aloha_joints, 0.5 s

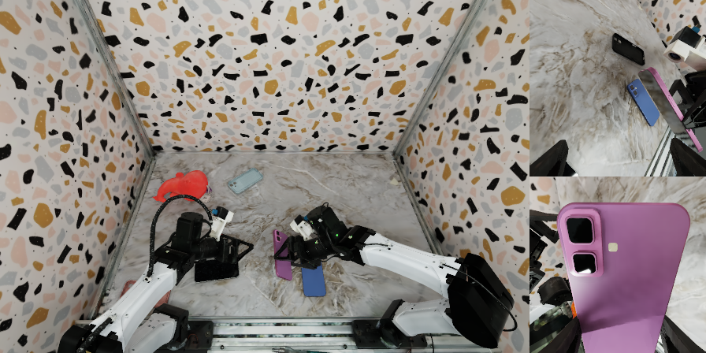R joints 43 78 45 -19 -34 53, 178 -9 130, -1 75 -66, 3 -66 -75, 71. L joints -16 55 27 -14 41 -13, 221 127 144, 35 -79 -51, -50 -62 61, 93. Camera -136 61 893, 64 -1 -77, -1 -100 1
[-0.280, 0.964, 0.466, -0.248, 0.714, -0.231, 0.99, 0.758, 1.365, 0.780, -0.338, -0.585, 0.928, 0.76]

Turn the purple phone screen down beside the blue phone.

[-0.259, 0.996, 0.564, -0.633, 0.464, 0.270, 1.00, 0.880, 1.510, 0.945, -0.584, -0.349, 0.948, 0.68]
